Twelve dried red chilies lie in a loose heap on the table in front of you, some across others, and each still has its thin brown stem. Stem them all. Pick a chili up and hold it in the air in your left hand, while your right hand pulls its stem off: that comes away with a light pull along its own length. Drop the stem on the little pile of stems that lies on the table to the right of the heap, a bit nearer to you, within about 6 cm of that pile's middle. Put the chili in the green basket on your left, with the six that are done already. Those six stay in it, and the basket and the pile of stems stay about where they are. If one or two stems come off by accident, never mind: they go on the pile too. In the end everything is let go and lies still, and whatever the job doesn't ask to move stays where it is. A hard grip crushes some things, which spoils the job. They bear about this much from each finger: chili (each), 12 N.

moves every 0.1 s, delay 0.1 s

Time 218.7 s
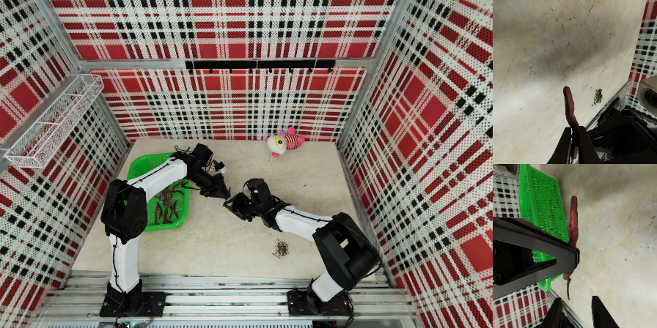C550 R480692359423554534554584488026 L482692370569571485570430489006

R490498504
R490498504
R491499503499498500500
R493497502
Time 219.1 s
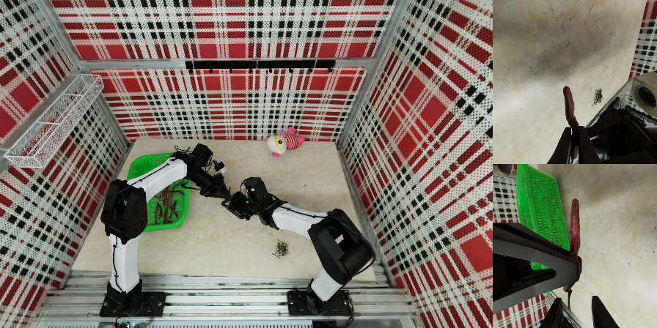C550 R478693360423555533554583488026 L482692370569571485570430489006

R494495502
R496494501
R496494501
R496494501
R496495501
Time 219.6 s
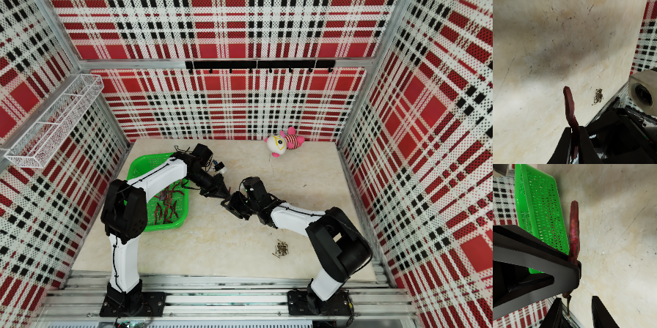C550 R477693361423555533554583487026 L482692369569571485570430489006

R497496500
R498499499
R499501498
hold
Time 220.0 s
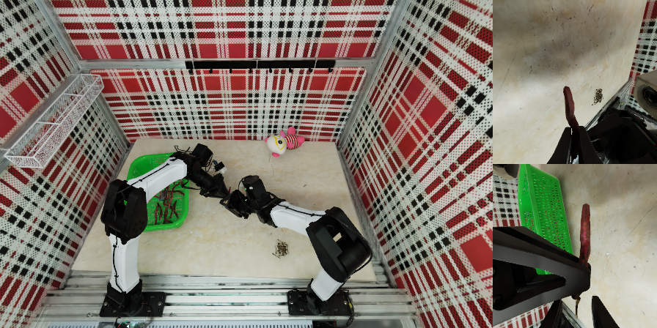C550 R477692361423555533554583488026 L482692369569571485570430489006

hold
hold
hold
R500499500501500500479
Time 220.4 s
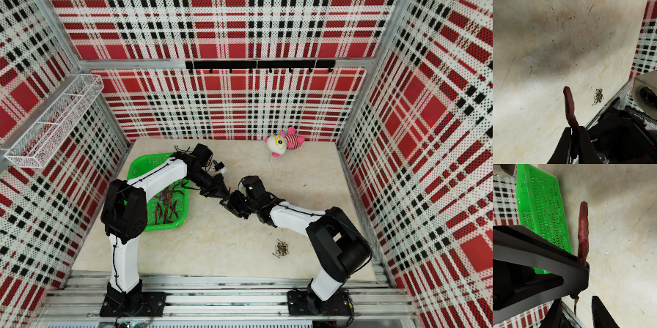C550 R477692361423555532554583488026 L482692369569571485570430489006

R500500500501500500479
R500500500501500500490
hold
hold
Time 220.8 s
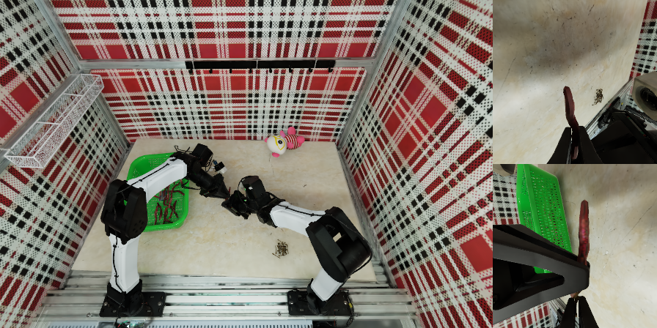C550 R476692361423555532554583488002 L482692370568571485571430488006

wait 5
R500500499
R500500498
R499500495
R498500493
R497500490
R497500487
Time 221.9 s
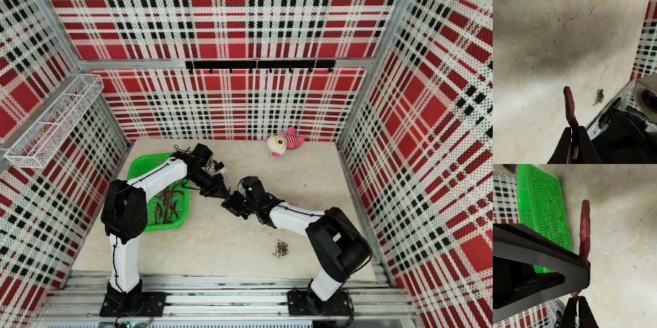C550 R476693361423555533555583489002 L482693370568572485571431488006

R505495485
R513491483 L502498501
R528487483497499499500 L492496501500500501500
R539486482496497498500 L482495503501499504500
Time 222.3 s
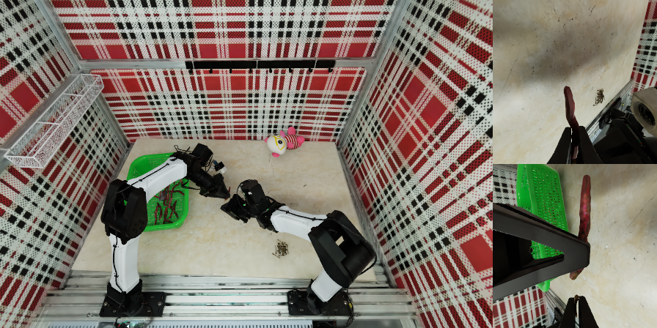C550 R477692356423555533555583491002 L482692370568572485571430488006

R553495477495493493500 L464494505501497509500
R561507470493490489500 L448493506501496514500
R566520461491486485500 L431493508502495520500
R567528455489483484500 L421491507504495523500
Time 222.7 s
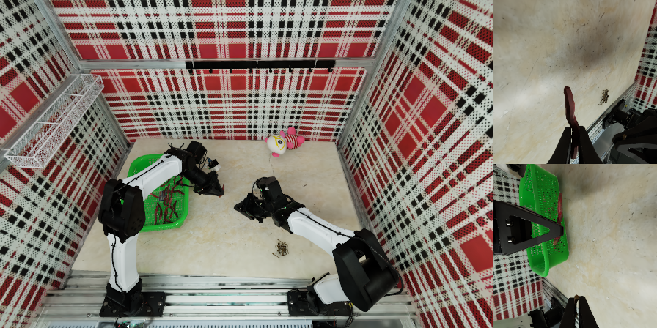C550 R492687353425558531559580493002 L474692373564576488575435490006

R568532451489481484500 L413493504504495526500
R568532448488480484500 L409493502504496528500
R562531447489480486500 L408493502504496529500
R557529447489480487500 L408494502504496529500
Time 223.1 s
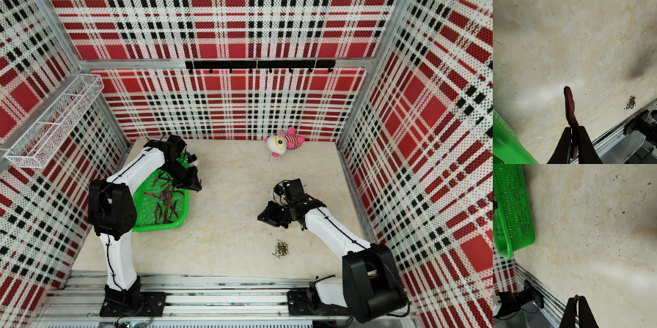C550 R516696344434573517574567497002 L446691380545589496589455495006

R545529451490481490500 L413506500503497528500
R537531454490483491500 L418516499503497528500
R527533459490486493500 L437529497502499522500
R522531465491489494500 L453540495501500516500
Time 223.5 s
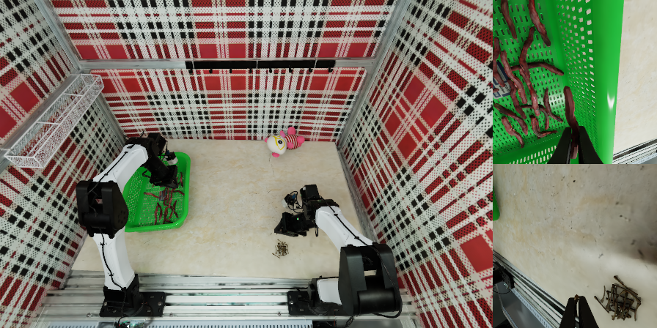C550 R527703337440580506580560505002 L425695382527596501596473498006

R515525473493493496500 L470540497502501510500
R511519479494496498500 L480537500503501507500
R507511484495498499500 L486529502503501505500
R504506489495499500500 L489524501502501505500
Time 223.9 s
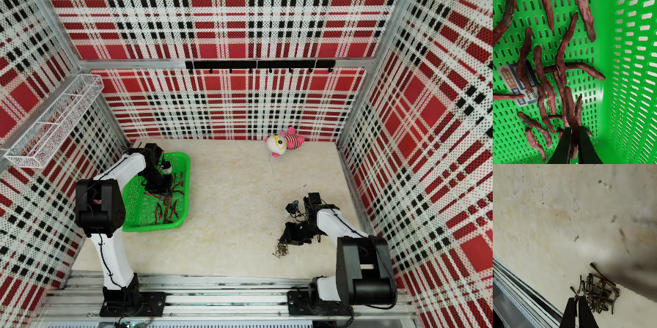C550 R532711331444583499582556510002 L418708381519598501598481498006

R503503490495500500500 L490517499500500504500
R502502489494501501500 L490513496498500504500
R502501489494502501500 L491510493497499504500
R502501489494502501500 L491509492497499504500
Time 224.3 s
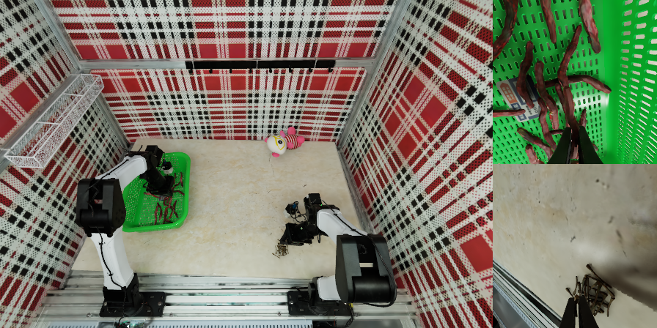C550 R532712331444583499582556512002 L417710383519598504598481497006

R501501488494502501500 L491508491497499504500
R500500490495501501500 L491508490496499504500
R499499493496500501500 L492506491496499503500
R499498497 L494503494498499502500
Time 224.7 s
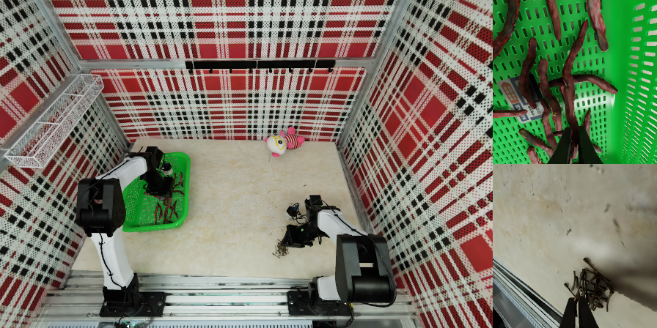C550 R533713329444583496582556508002 L416712382517598504599483497006

R499498499 L497502495
R499499501 L499502496
R499499502
R499499502 L501498500
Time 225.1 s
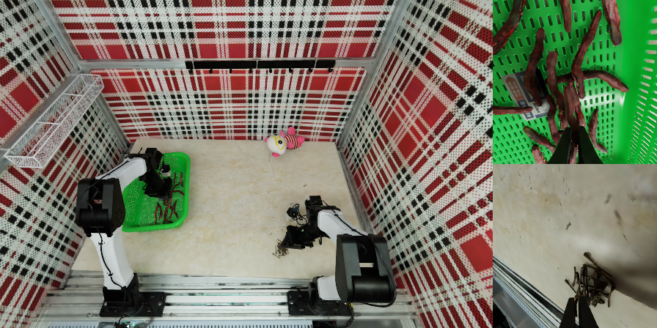C550 R533712328444583495582556507002 L415713381515599502599485498006

R499499503 L501498500
R500499503 L501498501
R500499502 L501498500
R500499503
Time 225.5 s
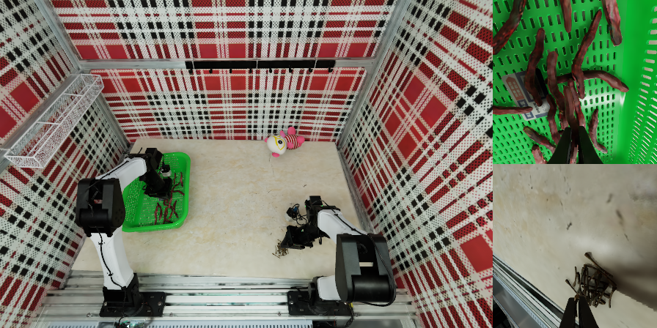C550 R533712328443582494582557507002 L415713381515599502599485498006

R500499503 L501498501
R500499502
R500499503
R500499502
R500499502501500500525 L501498501500500500514
R500500501501500500525 L501498501500500500514
R500500501501500500515 L501498501500500500509
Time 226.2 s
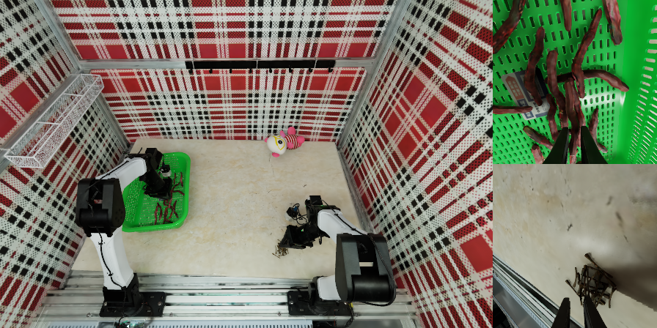C550 R533712328443582495582557507019 L415713381515599502599485498015

L501498502
L501498502
L501499502
R501490500 L500490502
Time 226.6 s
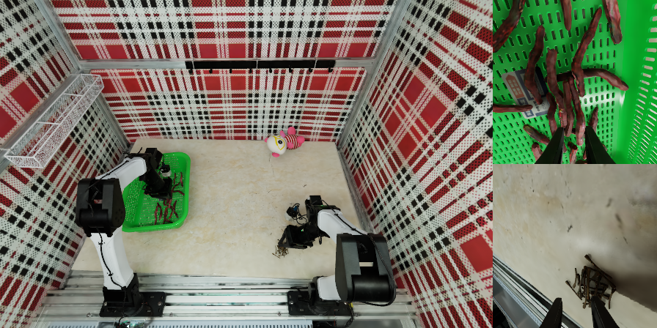C550 R533712329443582495582557508026 L415713381515599501599485498019

R502480500 L500480501
R509465502 L500464501
R516455502 L500453498
R526454500497500500500 L500444496
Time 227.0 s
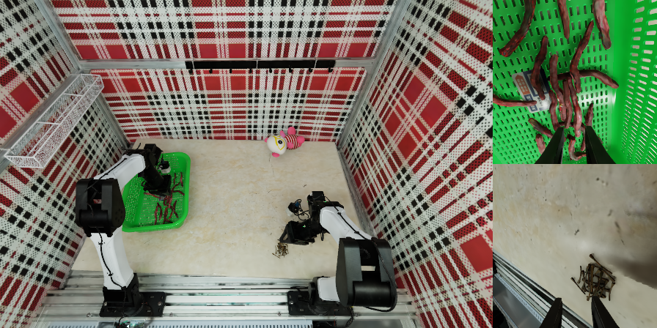C550 R535704333443582500582557509026 L415705383515599502599485498019

R531457496495499500500 L500439493
R531466491493497500500 L501444490
R528474489492496500500 L501452487
R521484486491495500500 L500465485496500500500
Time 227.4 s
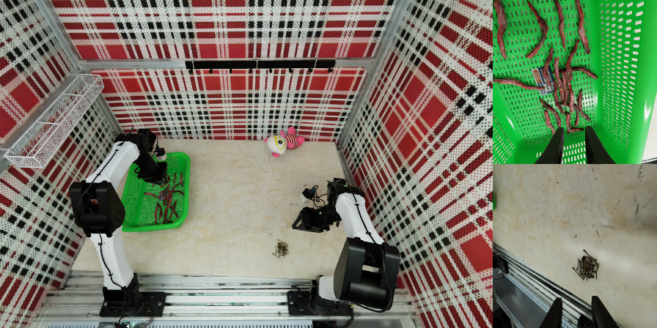C550 R545691337443582504582557508026 L415689385515599506599485498019

R516488486492495499500 L500474486496500500500
R509494486493496499500 L500487488496500500500
R504498487493496499500 L500495491496501500500
R501501488494497500500 L500500493497500500500
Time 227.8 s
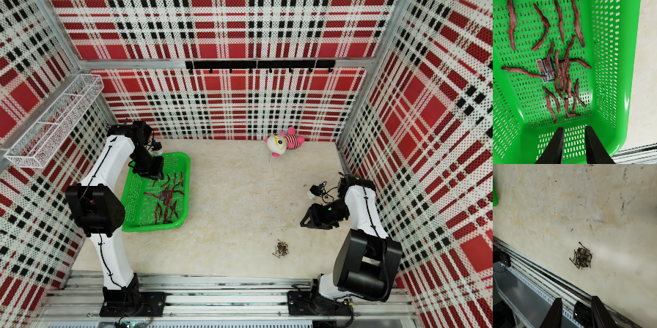C550 R550687336443582501582557509026 L415681383515599504599485498019

R501501490494498499500 L500501496
R501501492495499499500 L501502498
R501501492495499499500 L500502499
R501501494496499499500 L500502499
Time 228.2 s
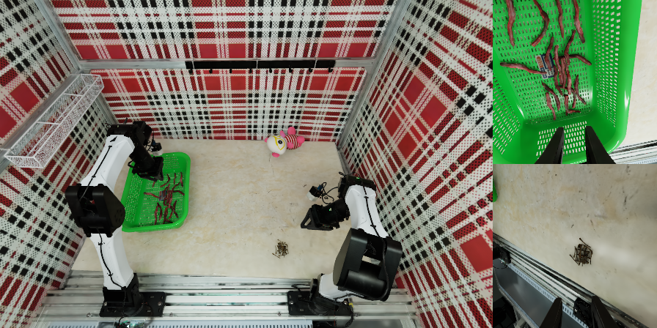C550 R550687335443582498582557509026 L415680382515599503599485498019

R501501496497500500500 L500502499
R501500498 L500502499
hold
hold
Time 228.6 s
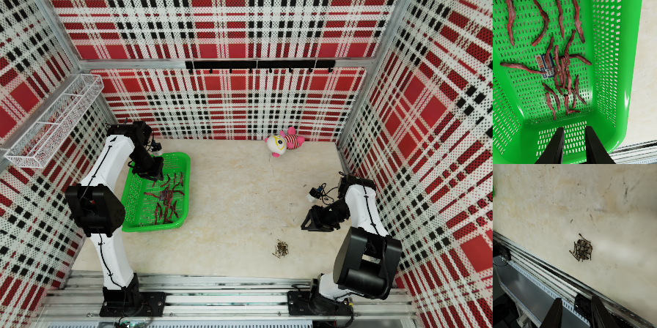C550 R550687334443582495582557507026 L415680382515599503599485498019

L500502499
hold
hold
hold
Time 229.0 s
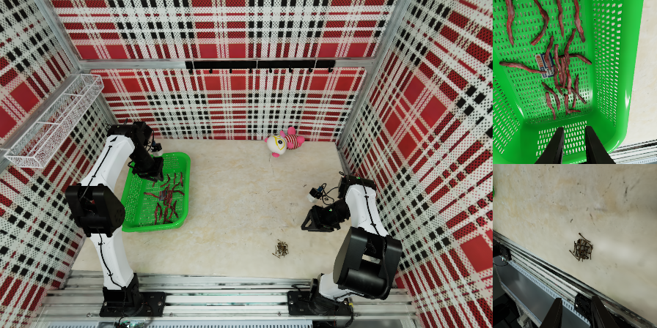C550 R550687334443582495582557507026 L415681382515599502599485498019

hold
hold
hold
hold
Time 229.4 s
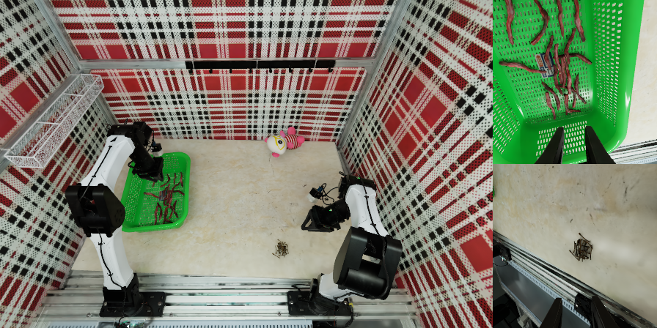C550 R550687334443582495582557507026 L415681382515599502599485498019

hold
hold
hold
hold
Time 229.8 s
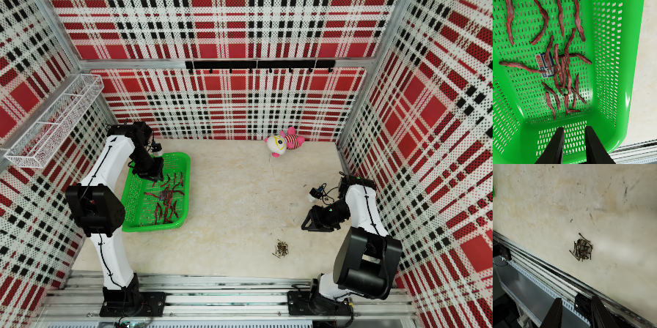C550 R550687334443582495582557507026 L415681382515599502599485498019

hold
hold
hold
hold
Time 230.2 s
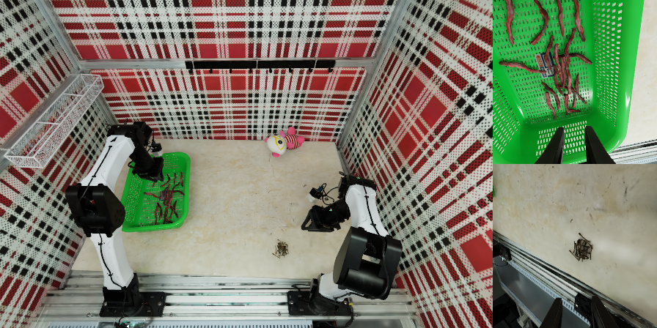C550 R550687334443582495582557507026 L415681382515599502599485498019

done
